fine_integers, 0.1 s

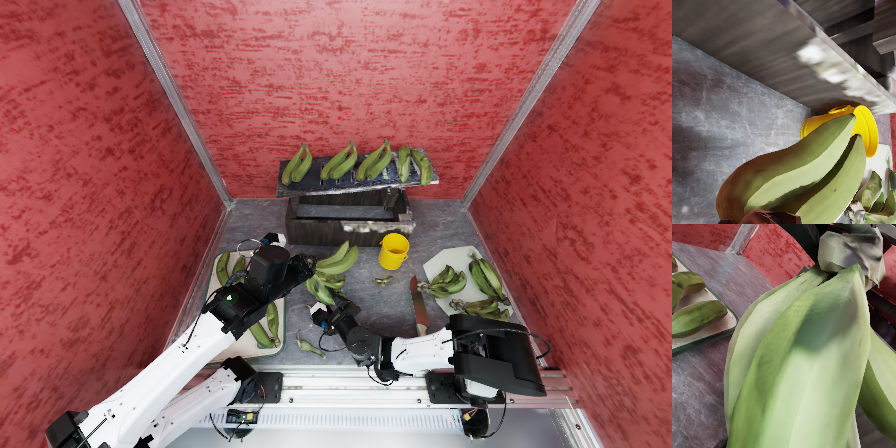R 206 79 151, 84 53 -10, 48 -67 57, 35. L 270 132 233, 72 -43 -55, 10 -72 69, 38. Camera -51 59 797, 63 -1 -77, 0 -100 1
20640,7928,15077,19208,12692,20896,3517,26977,13244,23319,22545,4920,9056,3806

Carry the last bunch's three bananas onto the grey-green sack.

20618,7922,15243,19127,12729,20905,2716,26906,13342,23044,22706,4848,9132,6837
